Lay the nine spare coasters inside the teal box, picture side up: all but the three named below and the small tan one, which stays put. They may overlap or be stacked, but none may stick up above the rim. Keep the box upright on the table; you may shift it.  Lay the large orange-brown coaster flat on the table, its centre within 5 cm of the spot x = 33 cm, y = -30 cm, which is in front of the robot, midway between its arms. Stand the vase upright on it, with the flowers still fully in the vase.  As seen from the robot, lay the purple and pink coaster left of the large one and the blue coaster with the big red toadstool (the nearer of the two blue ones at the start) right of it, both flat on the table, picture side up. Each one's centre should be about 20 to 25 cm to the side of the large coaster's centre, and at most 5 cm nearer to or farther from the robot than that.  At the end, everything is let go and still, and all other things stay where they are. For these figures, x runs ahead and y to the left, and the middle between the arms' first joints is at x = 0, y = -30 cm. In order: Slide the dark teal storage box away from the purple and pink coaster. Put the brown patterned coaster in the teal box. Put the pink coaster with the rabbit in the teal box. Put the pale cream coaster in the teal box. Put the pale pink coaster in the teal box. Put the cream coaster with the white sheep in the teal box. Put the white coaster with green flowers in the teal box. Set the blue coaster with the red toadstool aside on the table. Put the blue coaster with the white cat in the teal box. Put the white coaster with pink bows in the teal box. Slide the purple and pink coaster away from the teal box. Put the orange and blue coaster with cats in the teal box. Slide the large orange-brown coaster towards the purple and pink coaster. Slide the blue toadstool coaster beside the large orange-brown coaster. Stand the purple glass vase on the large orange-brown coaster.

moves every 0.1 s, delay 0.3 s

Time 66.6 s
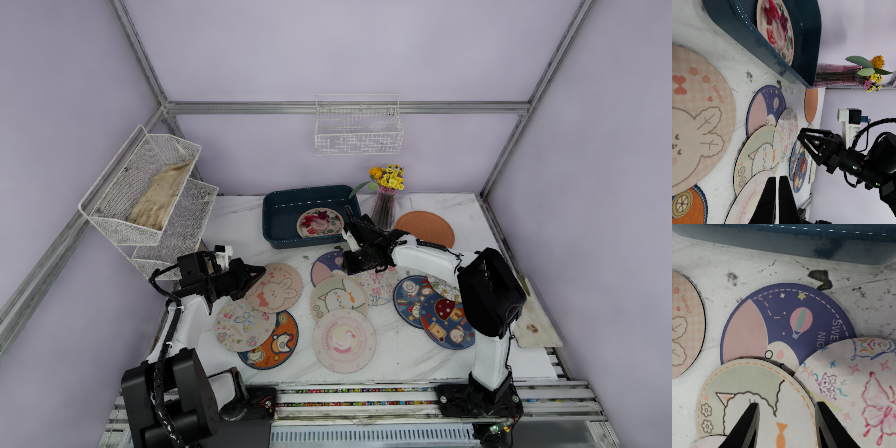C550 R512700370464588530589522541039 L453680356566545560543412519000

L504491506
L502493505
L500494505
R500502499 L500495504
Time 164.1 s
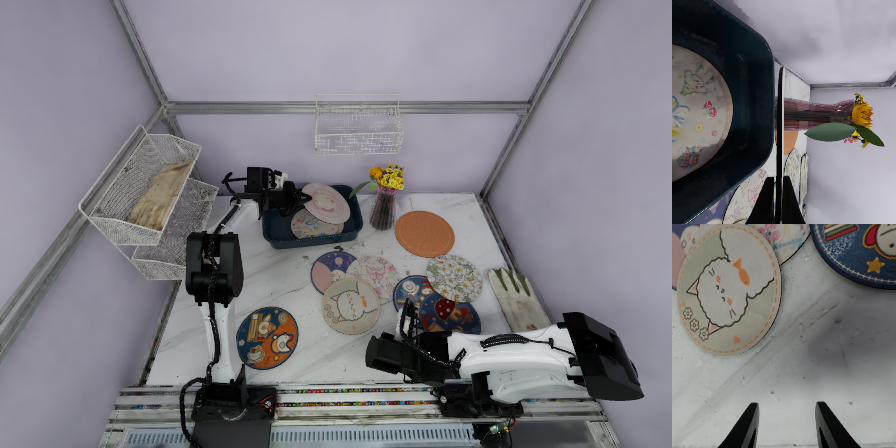C550 R534703311482586548591532475039 L482674418578543545545411506002

L495534512500495501499
L496542508500496501499
L496547506499496502499
L496545505500496502514
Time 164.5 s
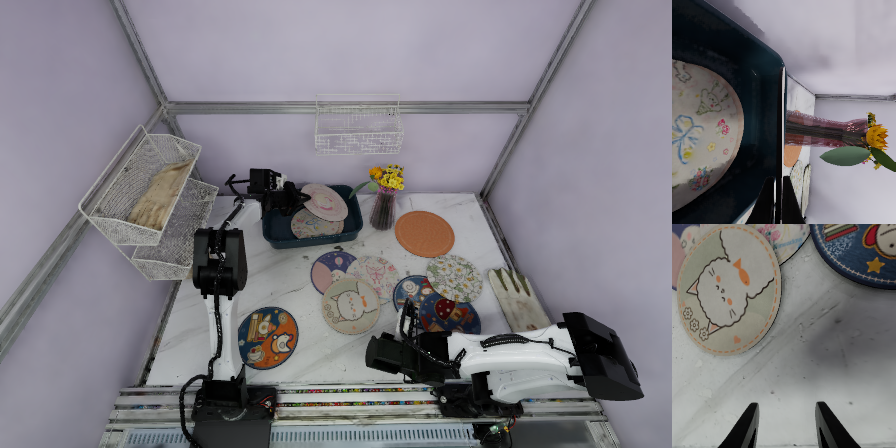C550 R534703311482586548591532475039 L481682424576544547545411509002

L496541505500496502500
L496532504500496503508
L495525504500496504500
L494522503500497505514
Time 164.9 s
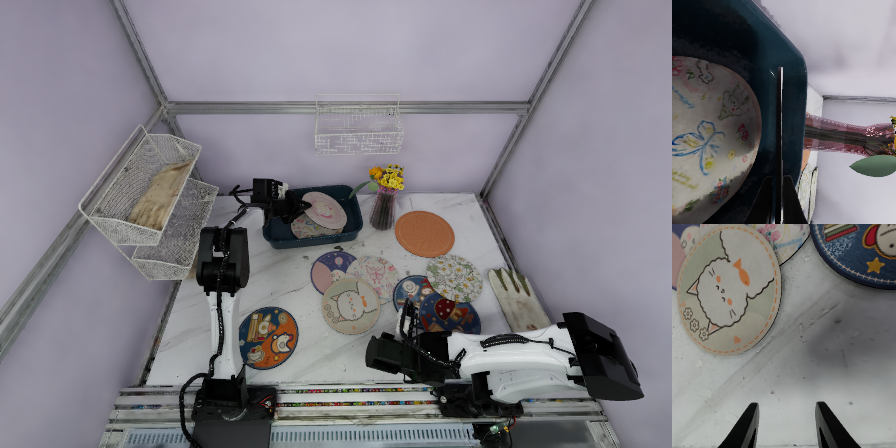C550 R534703311482586548591533475039 L481693425576545547545411511014

L493523501499497507515
L490530500497497512518
L487537498495497516511
L484543496494497520512
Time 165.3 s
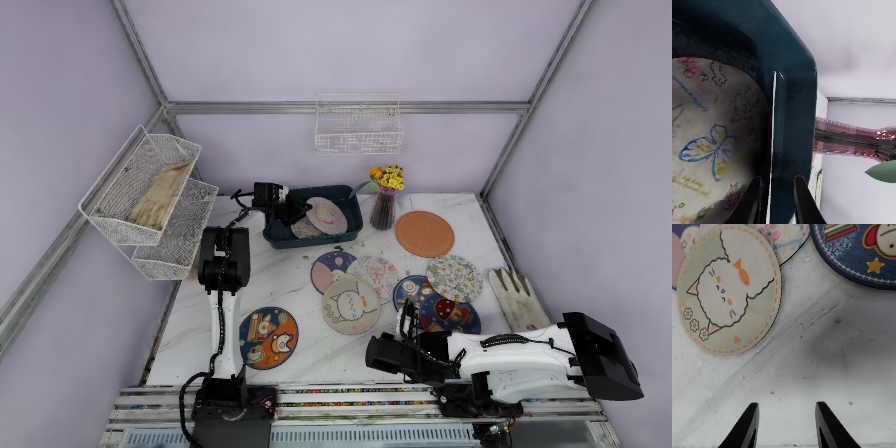C550 R534703311482586548591533475039 L480695425575545548546412510024

L482545496494497522507
L481541495494498523505
L481537495494498523500
L482526494494499522500
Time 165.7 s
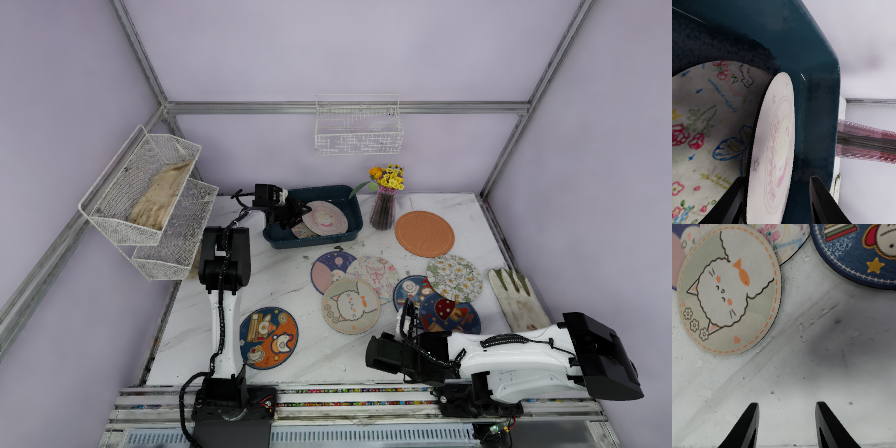C550 R534703311482586548591533475039 L477702424567556548558420512044

L482518493494498520500
L485501492494498516500
L487488490495498513500
L491468487497499507494
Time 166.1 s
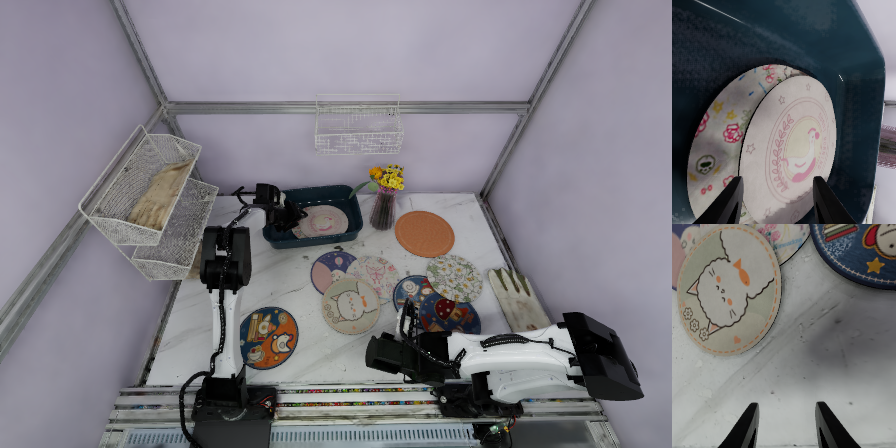C550 R534703311482586548591533475039 L472706424556569546572432515045

L494450485499499502494
L497444487502499500495
L499445491504499498500
L499463494503499499500
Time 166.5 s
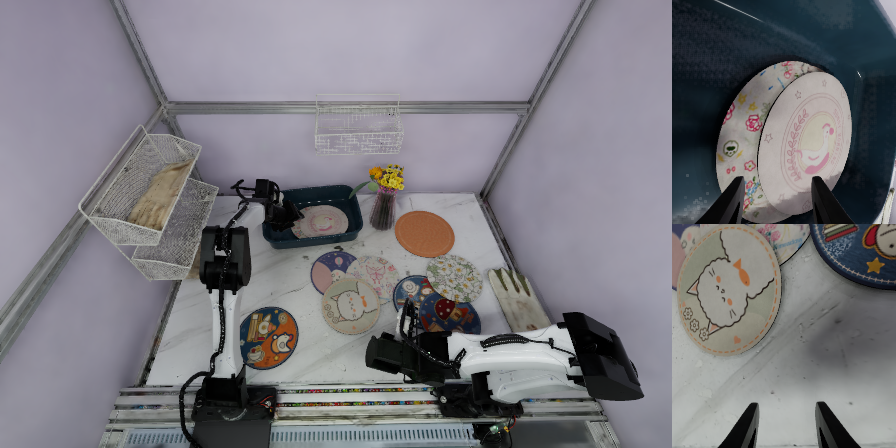C550 R534703311482586548591533475039 L469704420551575541576438519040

L498481495
L498492496
L498494497
L498493499
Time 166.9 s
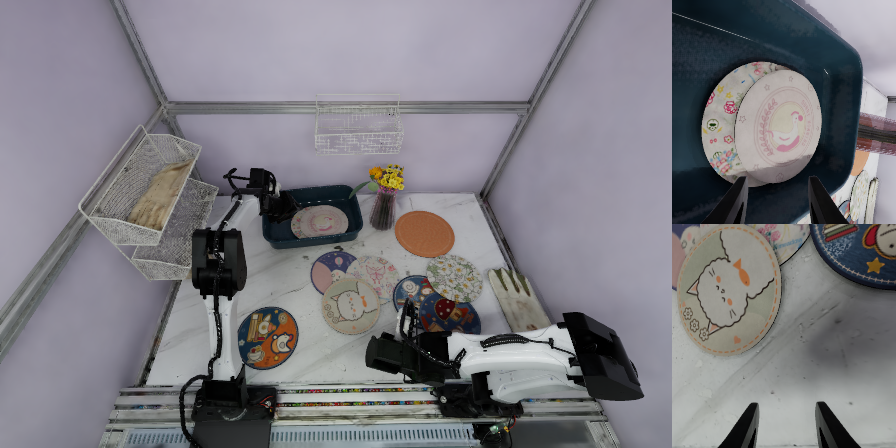C550 R534703311482586548591533475039 L470691419553572544575435516039

L498492499
L498492500
L498492500
L498492501
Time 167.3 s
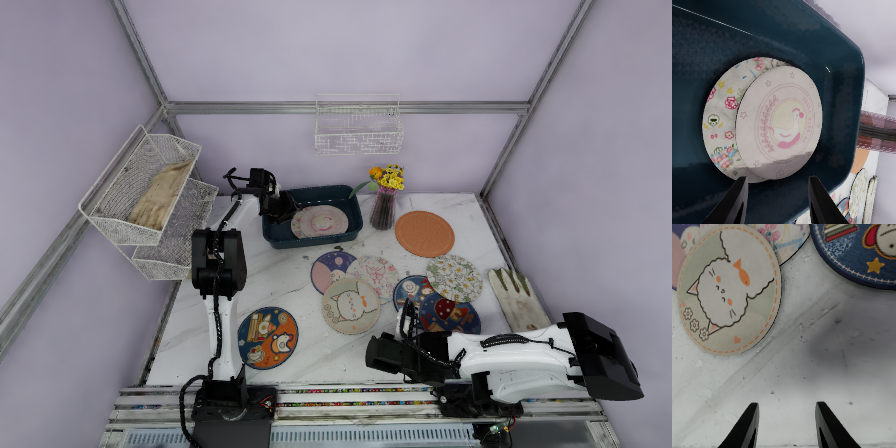C550 R534703311482586548591533475039 L470691418553573543575436517039

L498495501
L498498501
hold
hold
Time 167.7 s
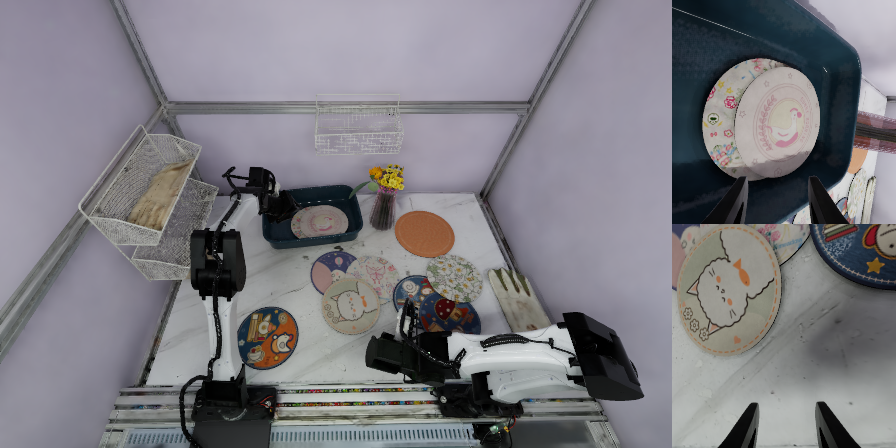C550 R534703311482586548591533475039 L469690418553573544575436517039

hold
hold
R500500504 L504501491500501501500
R500500509500499500500 L507500482500503502500
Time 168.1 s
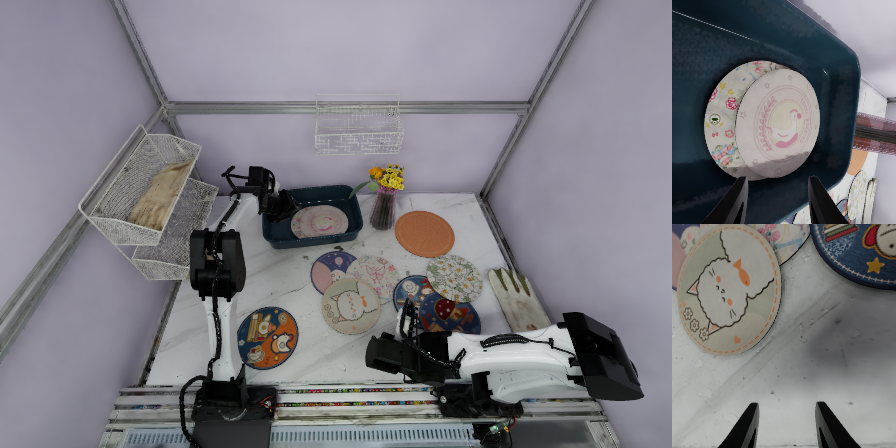C550 R534703311483586548591533475039 L469689418552573545575436517039

R500501515500497500500 L512501469501505504500
R498501518499495500500 L515501461502508506500
R497502516499494500500 L518503460503509507500
R496503514498492500500 L521505460503510507500
R495504514498491500500 L519508460504510508500
R495504514498492500500 L517510460503510508500
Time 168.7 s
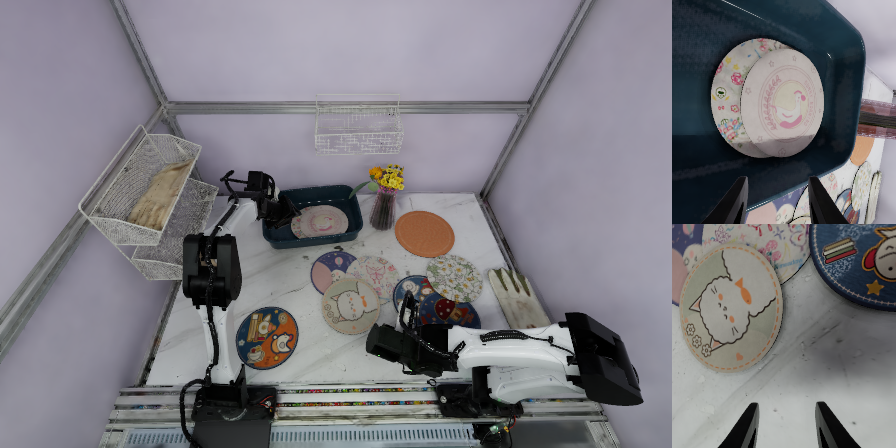C550 R535702318484585550591533474039 L471688407550575542578439515039

R494505514498491500500 L517512460503510508500
R494504514498491500500 L517512461504510508500
R493503515498491501500 L517514461503510508500
R492502516498491501500 L516516460503510508500
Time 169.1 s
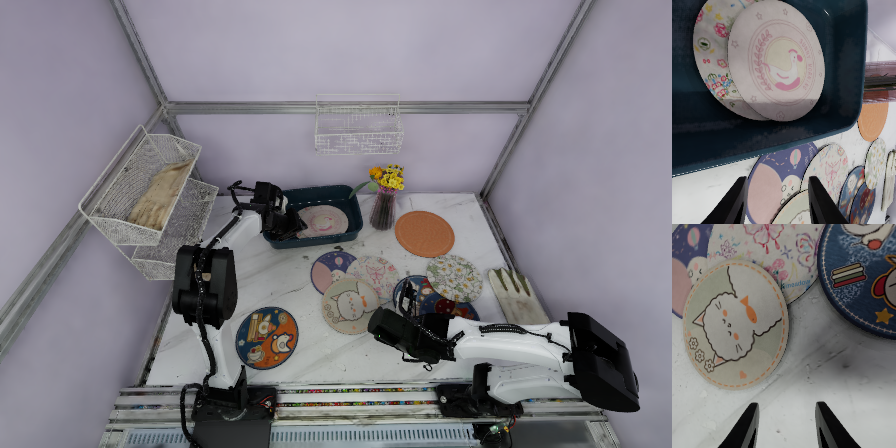C550 R535702323483585549592532477039 L476688395549578540582444508039

R490501516498491502500 L516517461503510508500
R489499517498491503500 L515519460503509508500
R488498517499491503500 L515520461503509508500
R488498518499491503500 L515521461503509508500
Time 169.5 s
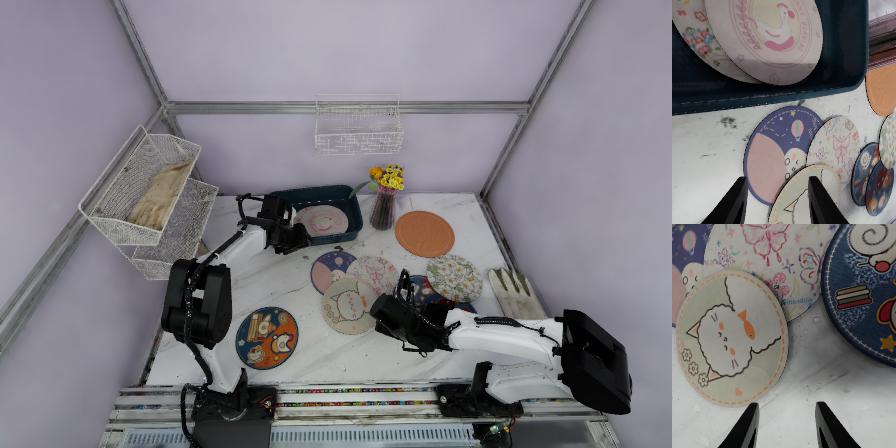C550 R536704329483586548593530480039 L481690382547580537586449500039

R488498517499491503500 L514521462503509508500
R488498518499492504500 L513523462502508508500
R488498517500492504500 L512524464502508508500
R488499516500492504500 L510524467502507507500
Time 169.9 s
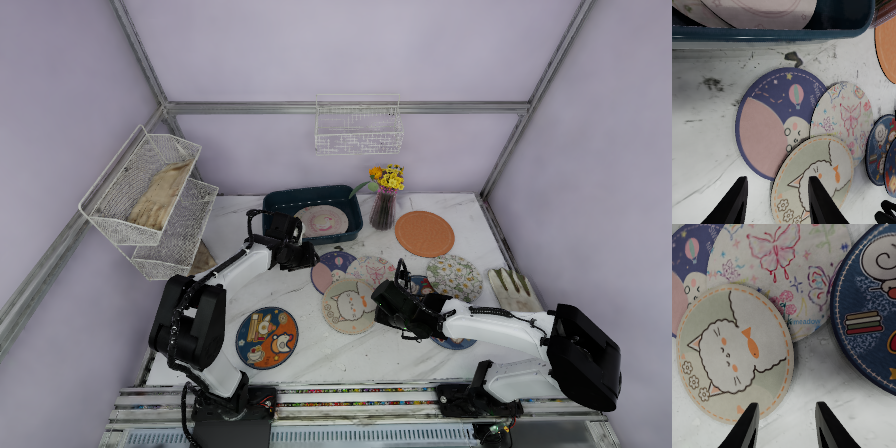C550 R536704336481587546594529483039 L486694367544583534589456490039

R489498511500492504500 L507520476502505505500
R489502508500493504500 L505521483502503504500
R489505506500494504500 L504521488501502503500
R490508505500495504500 L503523489500502503500
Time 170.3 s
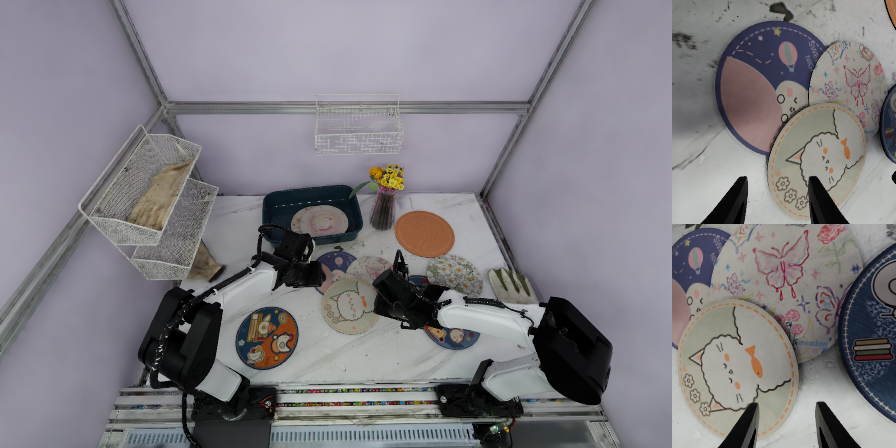C550 R535705342480587545595529486039 L490699356542585532591462482039

R491508504499495503500 L502522489500502503500
R492507503499496503500 L502521490
R493506501499496503500 L502519491
R494507499499496503500 L501519493
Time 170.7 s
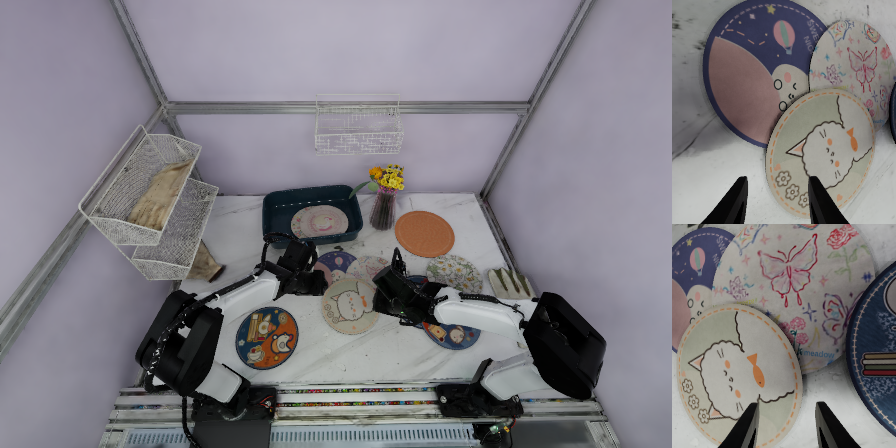C550 R534706344478587545595530488039 L491702353541585533591464479039

R494508499500497503500 L501519495
R495512498499497503500 L500522494
R497514496499497502500 L500523494498501502500
R498512495498497502500 L500523493497501502500
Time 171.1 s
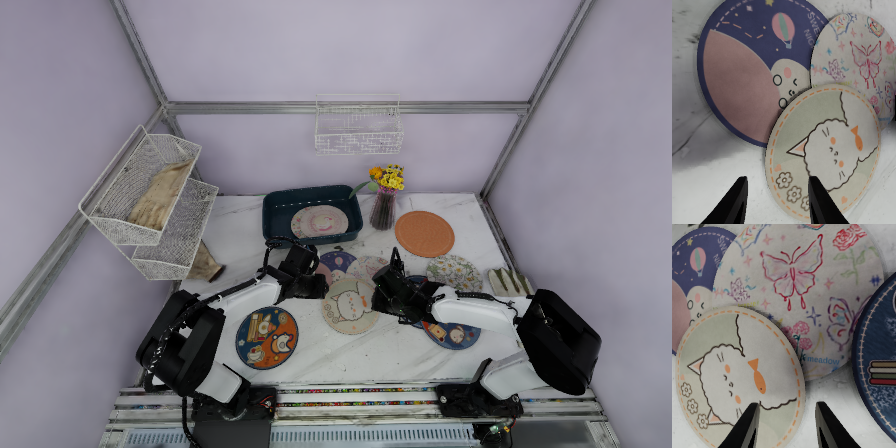C550 R534707345477587545595531489039 L491704353541585534591465478039

R497508495498497502500 L499522493496501502500
R497506496499497502500 L499520492496501502500
R498507496498497502500 L499519492496501503500
R498507495498497502500 L498519492496501503500
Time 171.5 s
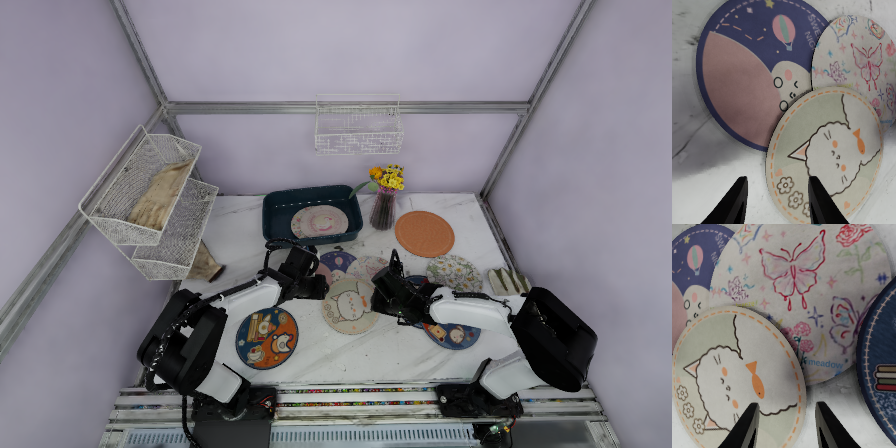C550 R533709345477586545594531490039 L492705353541584535591464478039

R499506495498498501500 L498519492496501503500
R498503497 L499517492496501502500
R498501499 L500509495
L501502498
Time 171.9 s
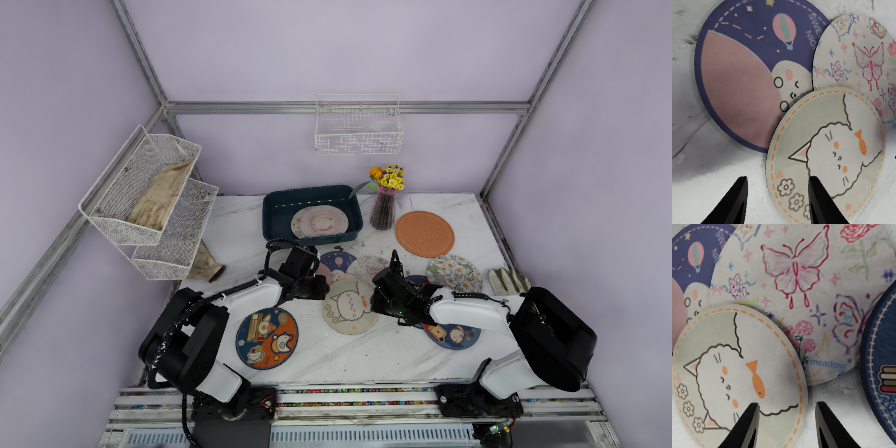C550 R533711344475586544594532491039 L491707352541585534591465479039

hold
hold
hold
hold
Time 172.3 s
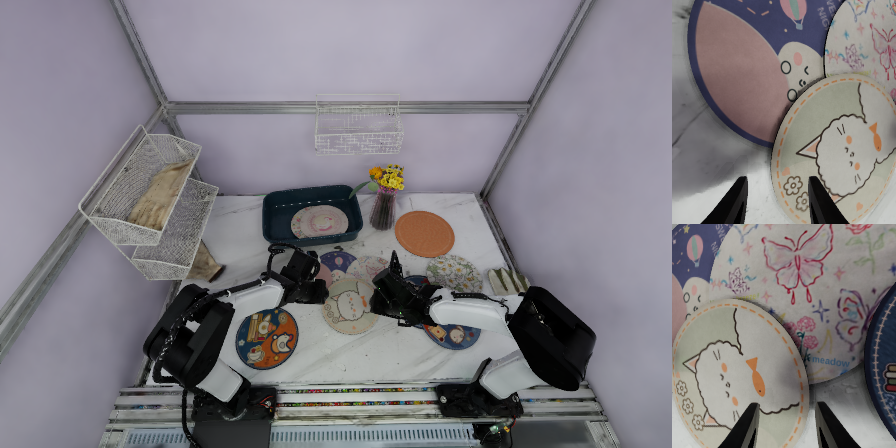C550 R533711344474586543594533491039 L491709351540586532591465479039

R502505498 L501504498
R502509496 L503509496
R503514495 L505514494
R502516496 L505517495
R499513498 L503515499
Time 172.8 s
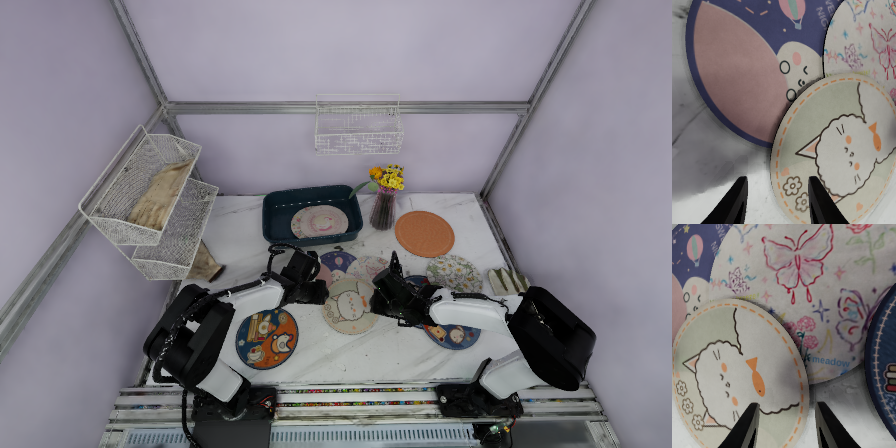C550 R533712344474587543594532491039 L492710350540586532591465478039

R496509501 L502512502
R495506502 L502509504
R498509501 L502509504
R500510498 L502507503
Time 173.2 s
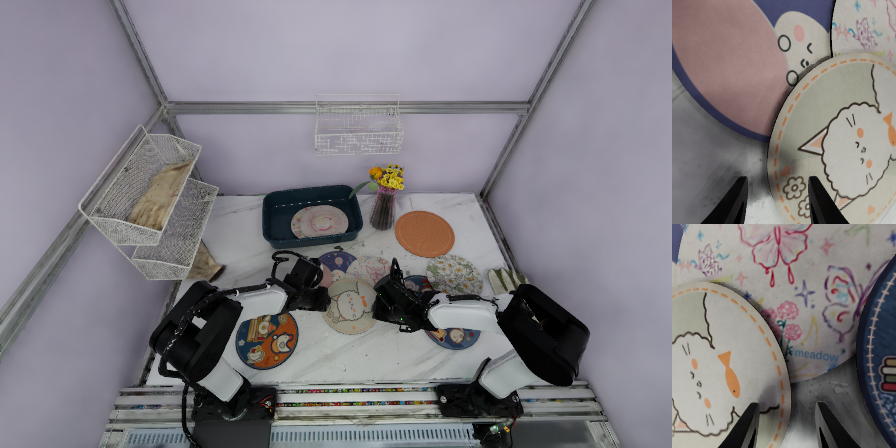C550 R534717342475587543594532492039 L493716348540586530591466478039

R501511497 L501508500
R500510495497501498500 L504507497
R498510494497501498500 L507507495
R496509494496501497500 L509506494498499502500
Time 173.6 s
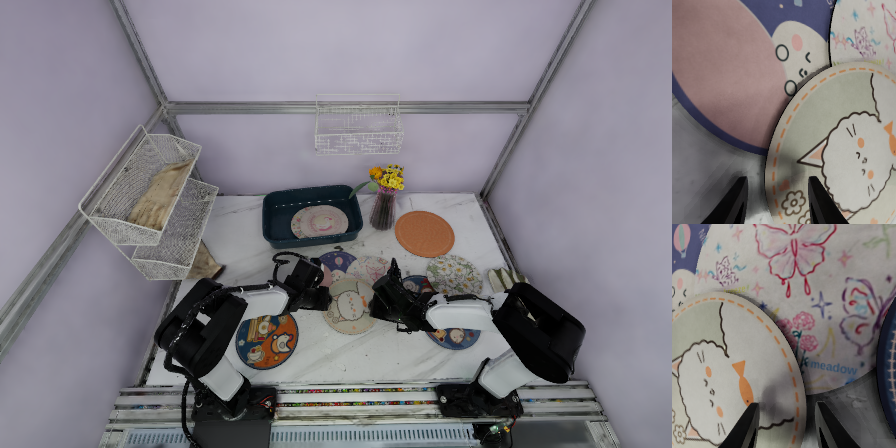C550 R532716344472584546593535493039 L494716350542585533591464477039

R494509495496501497500 L510506494497499502500
R493508495495501498500 L510505495497499502500
R491507495495501499500 L513504495496500501500
R490506494495500500500 L514503494496501500500
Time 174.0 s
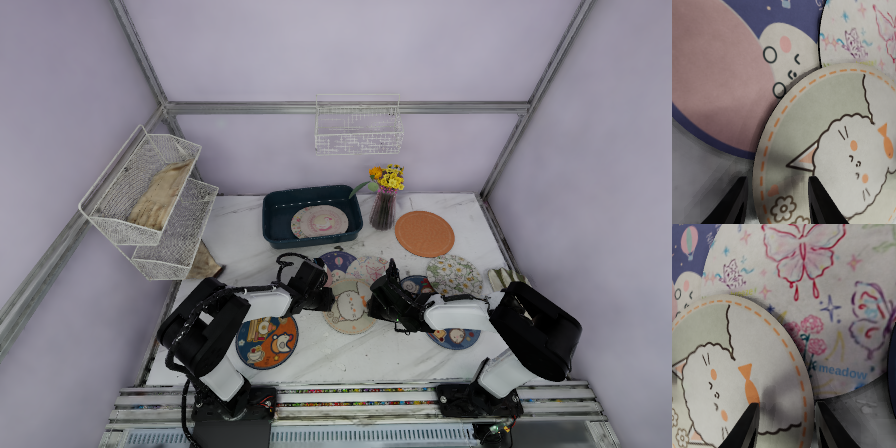C550 R531716345473584547594534493039 L496716350541584535591466477039

R489506494495500501500 L515502494495502498500
R489505494495499502500 L516501493495503497500
R488505494495499502500 L516501493495504496500
R488505494495499503500 L516498493496504496500
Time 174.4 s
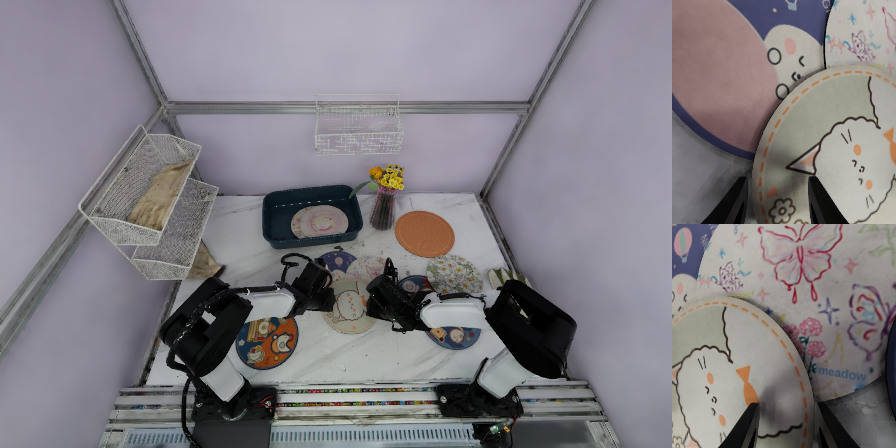C550 R531717345477585548595531492039 L496716350536586537593470480039

R488505494496499503500 L516495493496504496500
R488505494496498503500 L515492493495504495500
R489505494496498504500 L515490493495505493500
R488505494496498505500 L515486494494505487500
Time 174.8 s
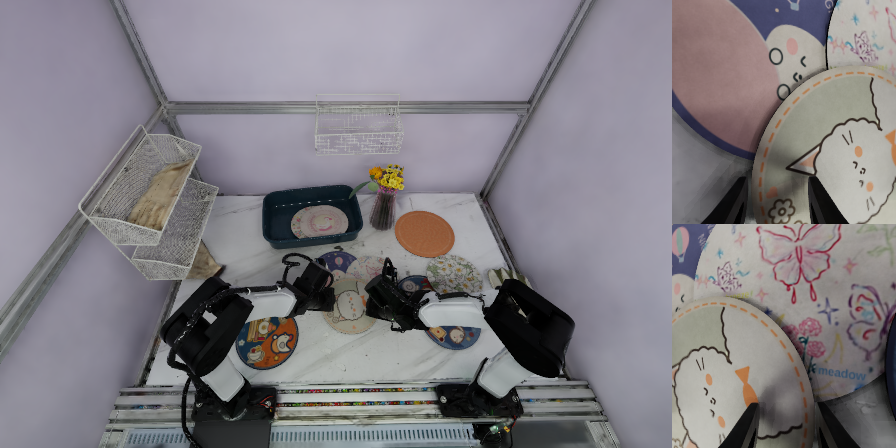C550 R531717345478585547595530491039 L496716350534586537594471481039

R488504494496498507500 L514483495492505480500
R488503494496498508507 L514480495490506473500
R487503494496498510507 L515478494490507470500
R489503493496498510508 L518477495491508468494
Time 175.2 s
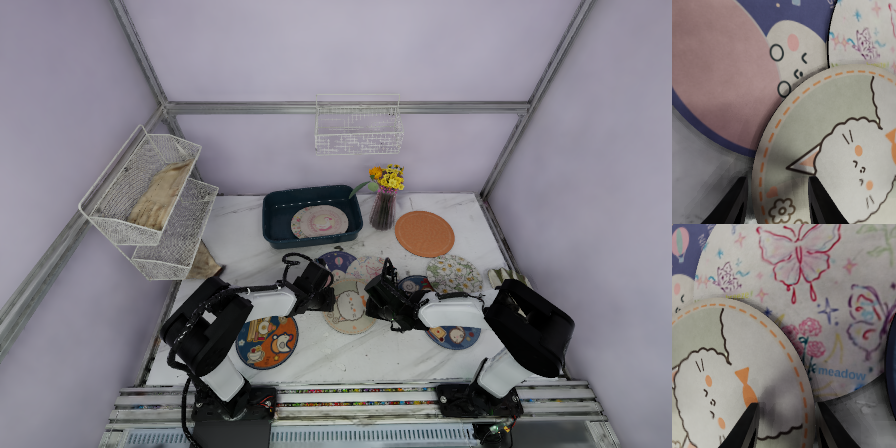C550 R531717345478585548595530491039 L496716349537586534593467482039

R491503493496499510500 L520476496493508467494
R492504491495498509500 L524477496494508468493
R492504491494498507500 L528478495495509469495
R492505491494498506500 L533479494495510469493
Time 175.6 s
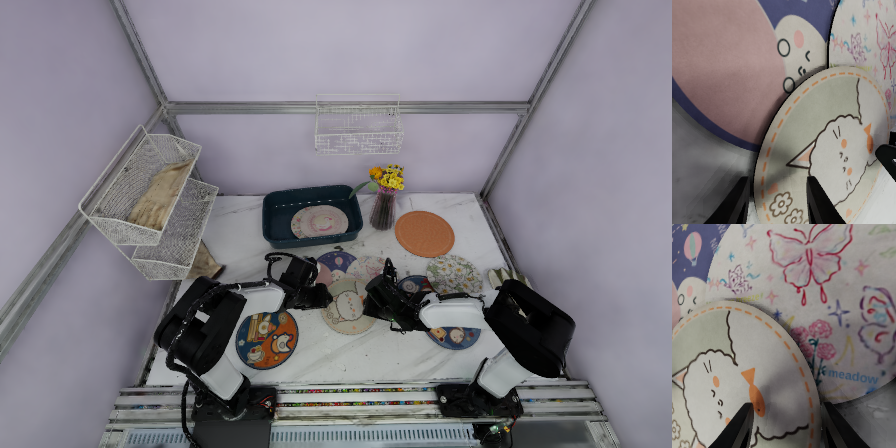C550 R529716346474583549594534492048 L494715349553581526585449488035

R492505491494498505500 L536477493496511468495
R494503490494498505500 L537469492497512468488
R496501489494498506500 L537463490498513470489
R503494488494498505500 L531458491499511473486
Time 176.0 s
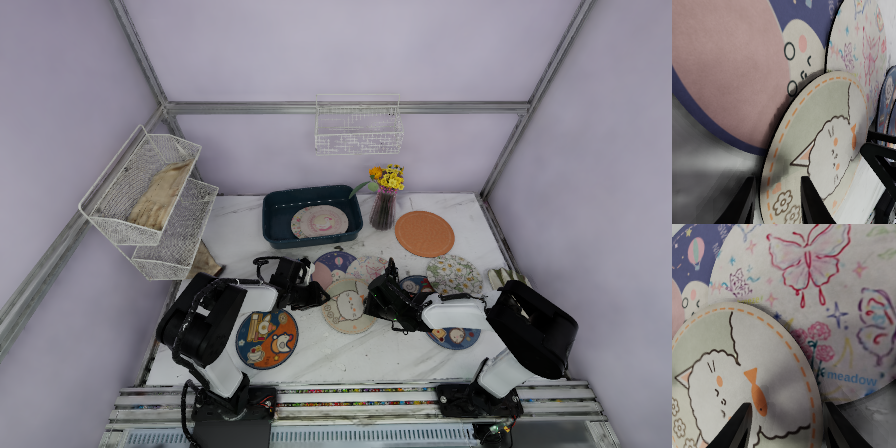C550 R530716346473583549593536491050 L494716350566571524574433494026

R509486486495497505500 L526457492499509476490
R510473487495496503494 L519460491498508481486
R510460491497496501494 L511468492498505488491
R509464496498498499500 L505480493497503494495
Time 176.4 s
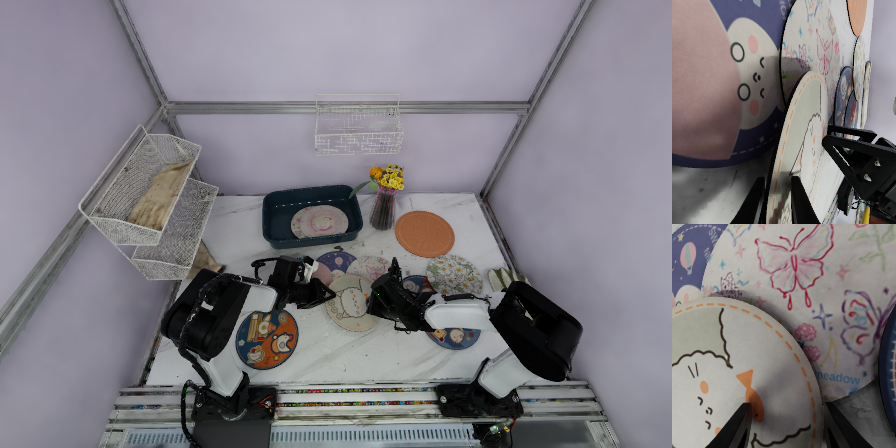C550 R532716346473583548593536489050 L501709350581556519558419492012

R508472500498499495494 L499490497495500500500
R508482499497499493494 L499483499497500500500
R507488498498499493500 L495474511498499500500
R505490500499500496500 L492466524499497499499
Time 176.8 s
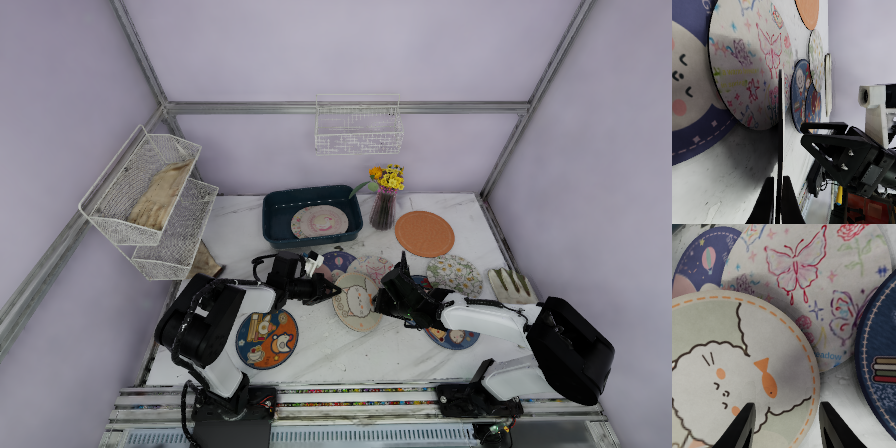C550 R535706343470584545592538491042 L505700348588545514546412489002

R504492501 L493466527501497498499
R502490503 L490467528502497498499
R501489504 L491470524501498498499
R500489505 L492470524501498498499
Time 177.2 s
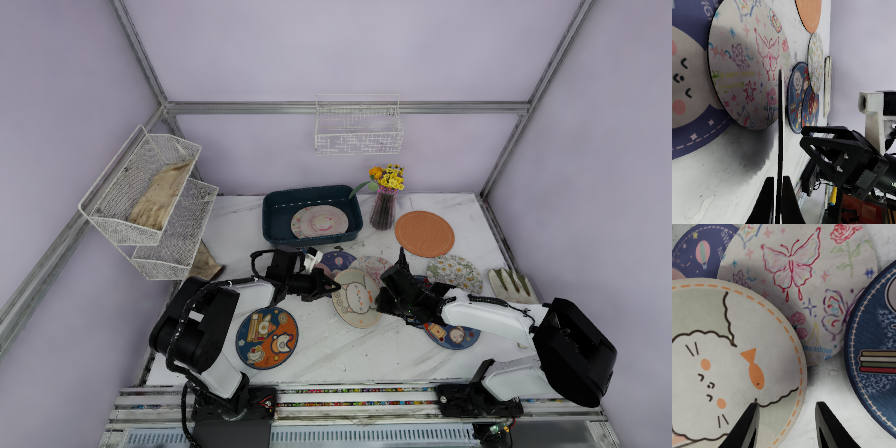C550 R536705342473587541594533492039 L504696351587546515548412493002

R500489505503501500500 L493471522502499498499
R500491504 L495477516
R500495502 L495482513500500498499
L496485511
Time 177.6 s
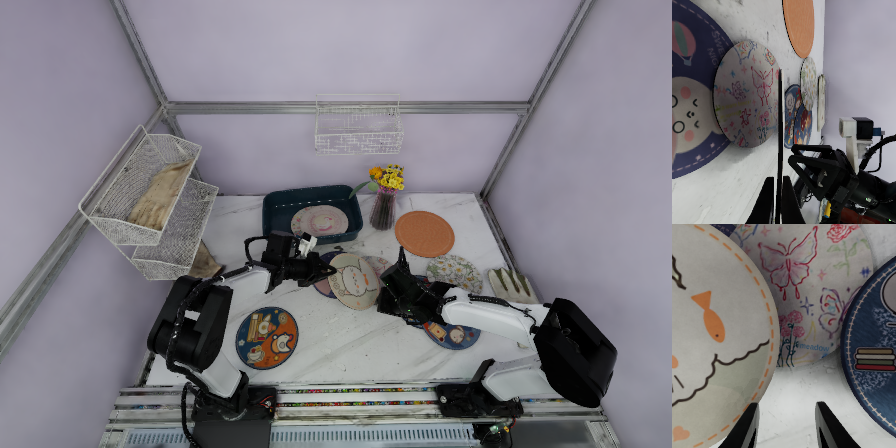C550 R536705342474587541594532491039 L501689360586546520548413495002

L496487510
L497487510501501498499
L497487510
L498486510501501498499
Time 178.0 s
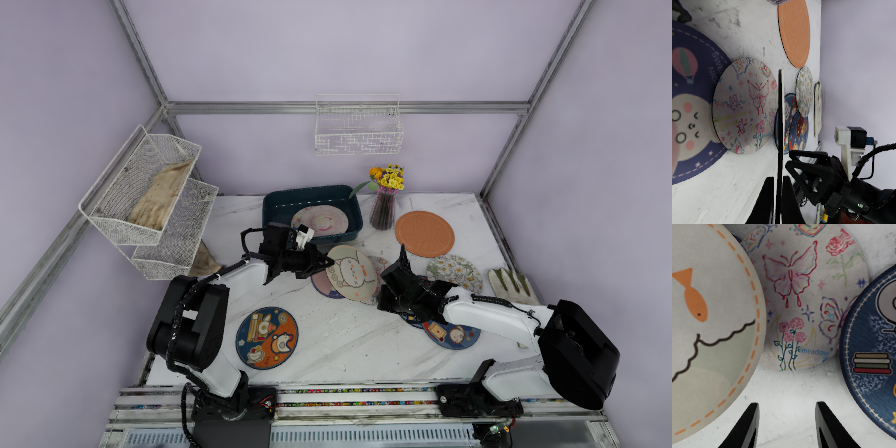C550 R537703343474586543594532491039 L500685364586547522548413496002

L498486512
L498487510502501497499
L498489507502501497499
L499491504501501497499
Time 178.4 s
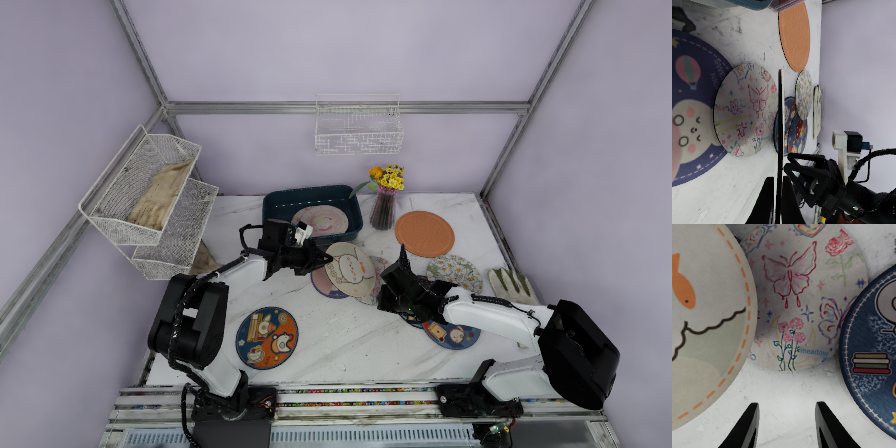C550 R537703343475586543594532491039 L499684366585547522549413497002

L500491503501502497499
L500491503501502497499
L500491503502502497499
L500492504
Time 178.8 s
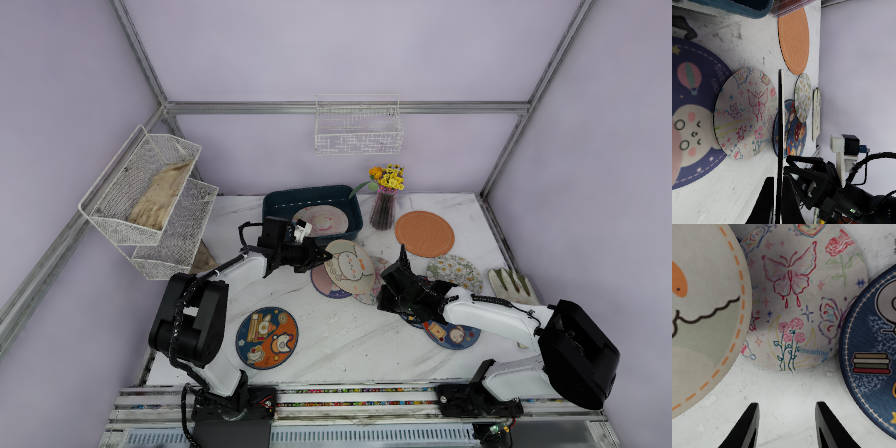C550 R537703343475586543594532491039 L499683367585547523549413497002

L500494503
L501496502
hold
hold
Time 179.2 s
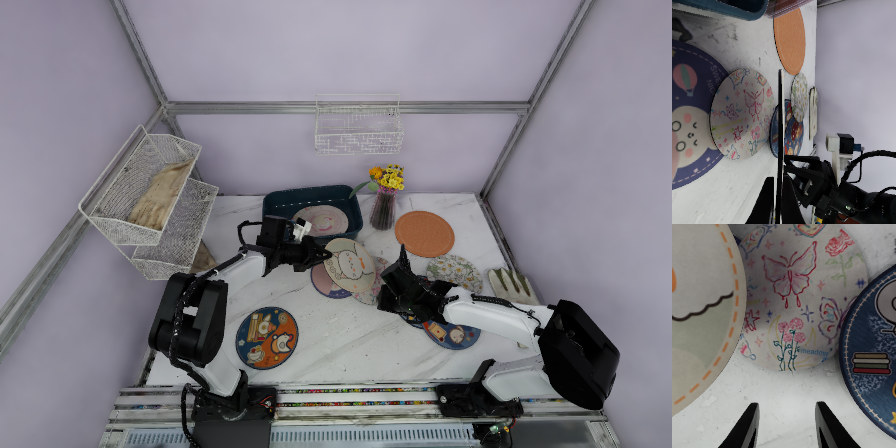C550 R537703343475586543594532491039 L499681368587545522547412496002

hold
hold
L497497508500498501499
L495494515500497501499
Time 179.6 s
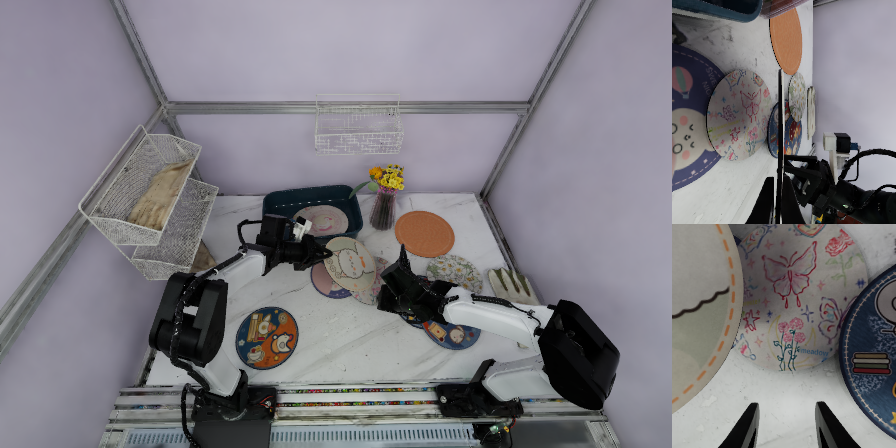C550 R537703343475586543594532491039 L499681368587544522546411495002

L490490528500495501499
L487490535499493501499
L485491536498493501499
L485494536497492501499
L485496537497492501499
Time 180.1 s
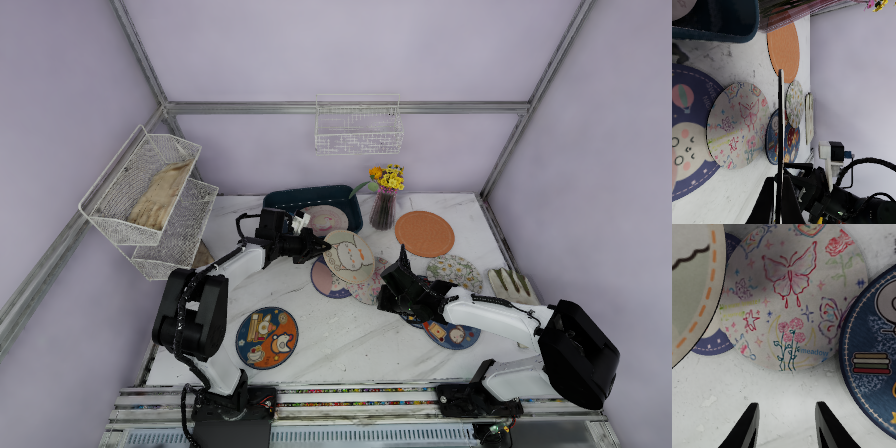C550 R537703343475586543594532491039 L498678374586543525546411495002

L485497538496491501499
L488500527496493501499
L488502528496492501499
L487503531495491501499
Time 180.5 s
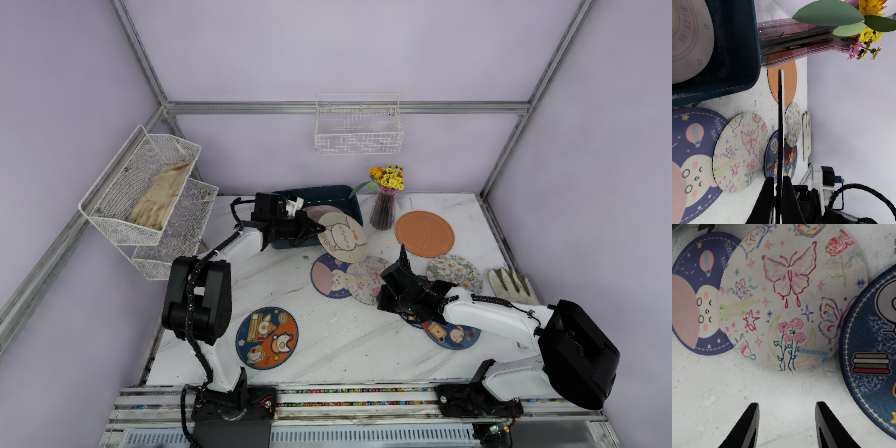C550 R537703343475586543594532491039 L493673389585543532546411497002

L484502540496490501499
L486503530496491501499
L486505530496491501499
L486507532496491501499
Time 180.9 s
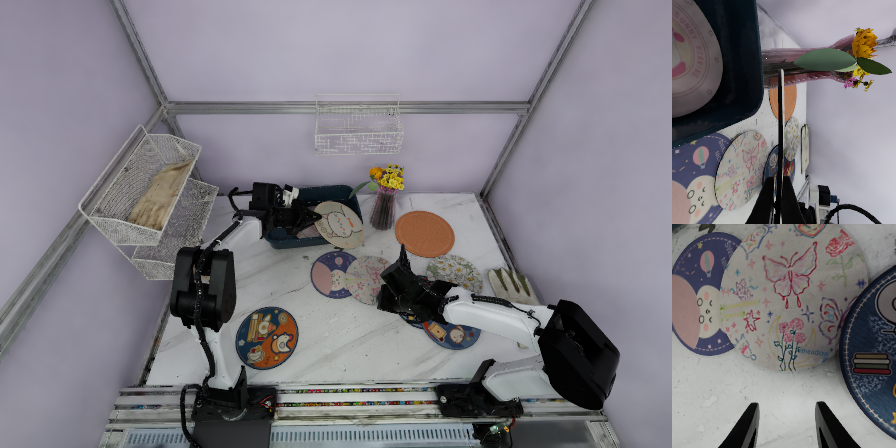C550 R537703343474586543594532491039 L490672398583542536546411499002

L484507541496490501499
L486509531496491501499
L485513530496491501499
L486515532496491501499
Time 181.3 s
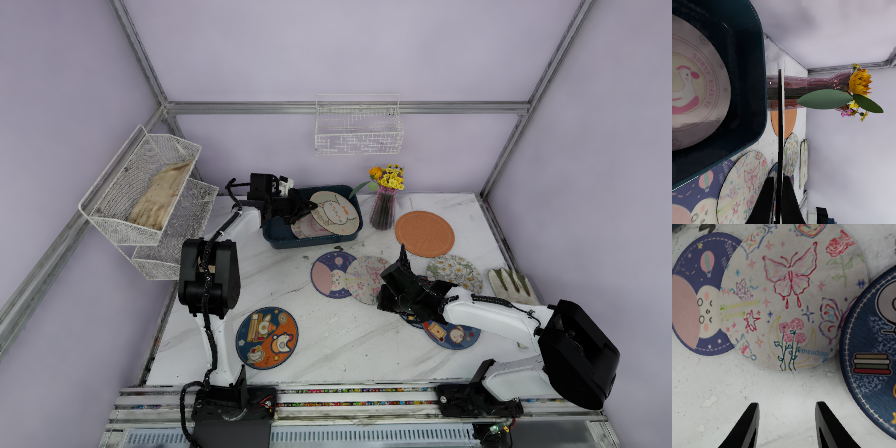C550 R537703343474586543594532491039 L487672409581542541545411502002

L486515535497491501499
L487528529496491501499
L489539520496492501499
L493533513497494501499
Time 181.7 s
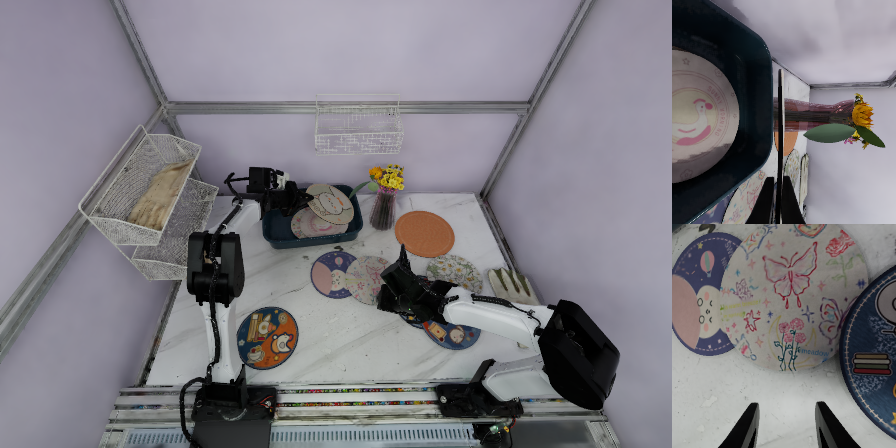C550 R537703343474586543594532491039 L483674421578542546545411505002

L495537509498495501499
L496541505499496501499
L496542503499496501509
L496543502499496501500
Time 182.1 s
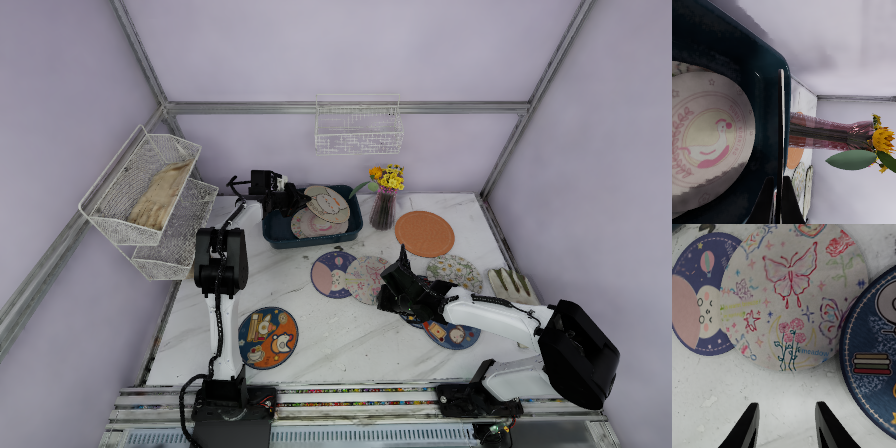C550 R537703343474586543594532491039 L481683425576544547545411509002

L495534502499496502514
L495524502500497502508
L494517502500497504518
L493517501499497506513
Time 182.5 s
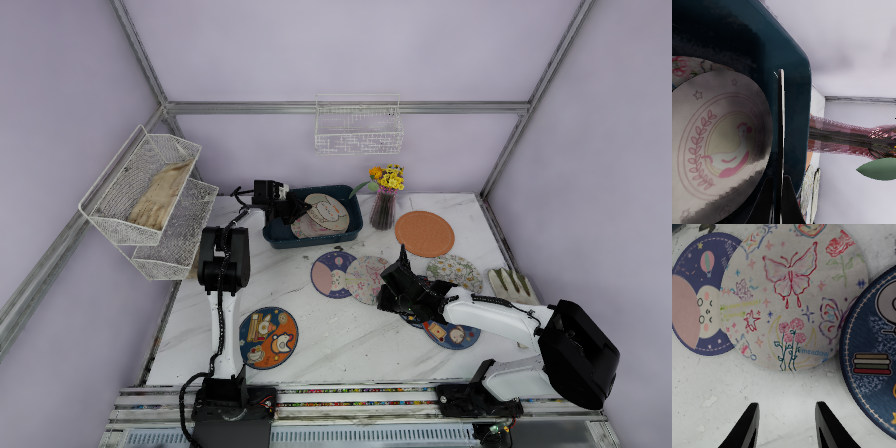C550 R537703343474586543594532491039 L481694425576545547546412511008

L490525499497497510519
L487531497495497514512
L484538495493497519513
L482540495493497522507
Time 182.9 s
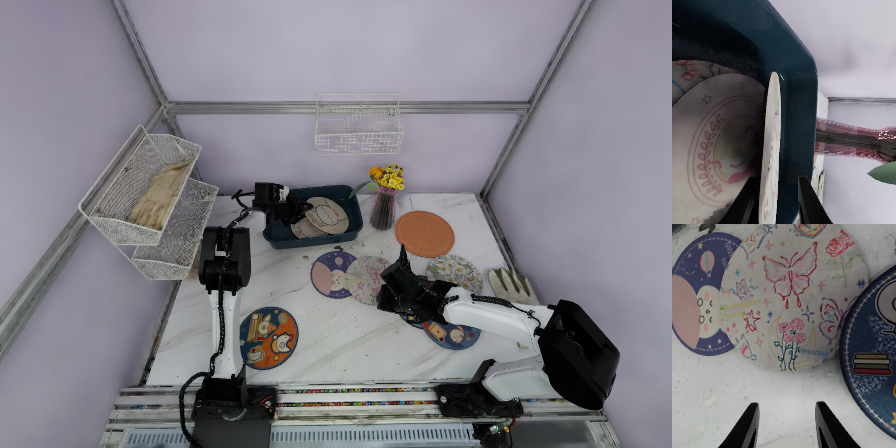C550 R537703343474586543594532491039 L480696426574546549548413509030

L480538494493497523506
L480535492493498523500
L480527491493498522500
L481519491493498520500
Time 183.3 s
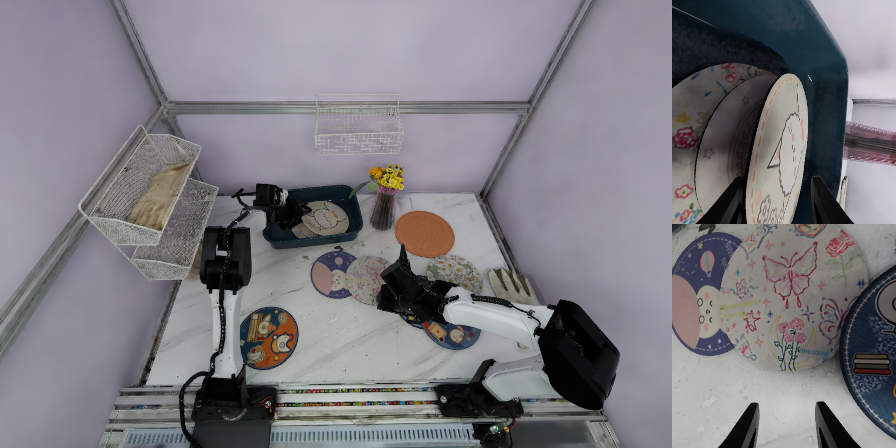C550 R537703343474586543594532491039 L476703425565559548561422513044

L484502490494498517500
L486488489495499514500
L490468485496499507494
L493449483498499502494
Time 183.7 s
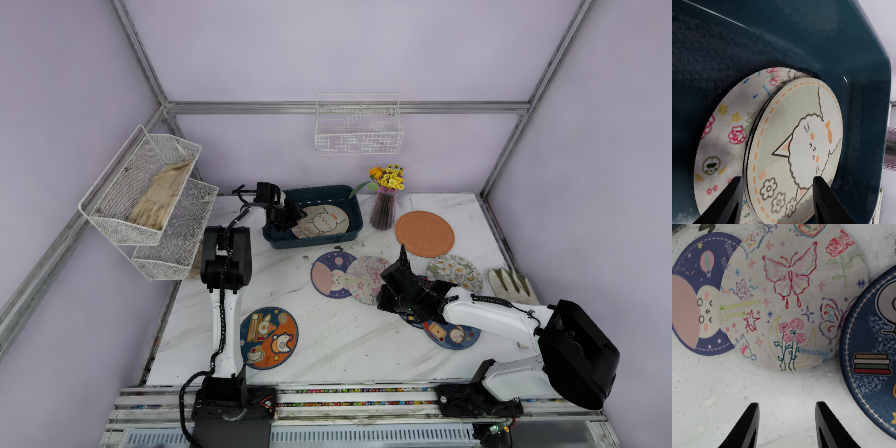C550 R537703343474586543594532491039 L471706424554571546573434516045

L496444484500499499495
L498443487503499498500
L498459491502499498500
L498477492
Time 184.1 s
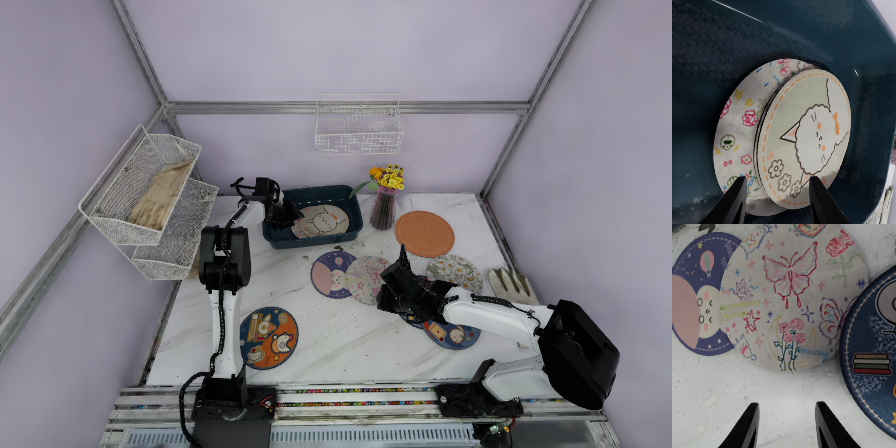C550 R537703343474586543594532491039 L470700420552575542576437518039

L498489493
L498492494
L498491495
L497490497
